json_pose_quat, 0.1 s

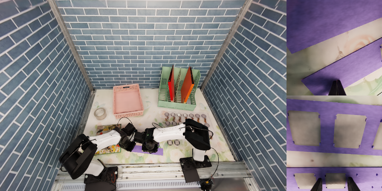R 114 -13 16, 0 -1 -100, -21 -98 1, 35. L 136 116 15, -8 -26 -96, -56 -79 26, 0. Camera -139 68 891, 66 -8 -75, -11 -99 1
{"right": {"position": [0.114, -0.013, 0.016], "rotation": [0.003, 0.994, -0.107, 0.001], "gripper": 0.035}, "left": {"position": [0.136, 0.116, 0.015], "rotation": [0.136, 0.945, -0.296, 0.001], "gripper": 0.000}}

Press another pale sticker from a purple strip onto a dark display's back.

{"right": {"position": [0.113, -0.016, 0.010], "rotation": [0.012, 0.994, -0.107, -0.003]}, "left": {"position": [0.135, 0.120, 0.009], "rotation": [0.134, 0.945, -0.298, 0.004]}}
